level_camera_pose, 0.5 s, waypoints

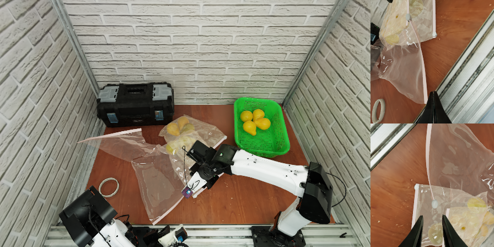R 48 744 309, -31 95 9, -71 -29 65, 29. L -68 811 143, 26 62 74, 56 53 -64, 0. Camera 883, 0 78 63, 100 0 0
R512686327469595509429471565029 L483703286526562574556553436000

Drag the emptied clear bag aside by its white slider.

R508698330469595508426471561028
